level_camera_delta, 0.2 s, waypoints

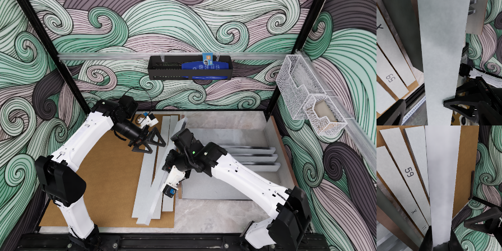R -88 661 346, -64 75 18, -72 -66 19, 15. L -132 630 421, 73 66 -18, 64 -75 -19, 93. Camera 895, -1 76 65, 100 1 0

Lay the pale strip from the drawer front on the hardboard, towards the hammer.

R501498499501500500485 L500500500500500500501
